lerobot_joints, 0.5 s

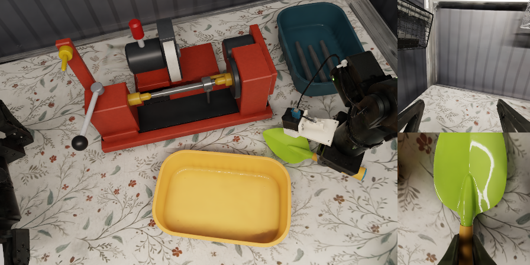R joints 2 87 47 -42 -7 -46, 261 -268 33, 12 14 -98, 76 -65 0, 18. L joints -1 100 24 86 -14 -3, 421 334 197, 96 21 16, 20 -98 9, 93. Camera 61 -12 625, 48 -4 -88, -22 -97 -8
{"right_j1.pos": 2.0, "right_j2.pos": 86.9, "right_j3.pos": 46.6, "right_j4.pos": -42.0, "right_j5.pos": -7.1, "right_j6.pos": -45.7, "right_grip.pos": 20, "left_j1.pos": -1.0, "left_j2.pos": 100.0, "left_j3.pos": 24.1, "left_j4.pos": 86.0, "left_j5.pos": -13.6, "left_j6.pos": -3.0, "left_grip.pos": 100}

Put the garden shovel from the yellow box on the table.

{"right_j1.pos": 1.7, "right_j2.pos": 88.2, "right_j3.pos": 45.4, "right_j4.pos": -39.0, "right_j5.pos": -8.1, "right_j6.pos": -46.4, "right_grip.pos": 5, "left_j1.pos": -1.0, "left_j2.pos": 100.0, "left_j3.pos": 24.1, "left_j4.pos": 86.0, "left_j5.pos": -13.6, "left_j6.pos": -3.0, "left_grip.pos": 100}
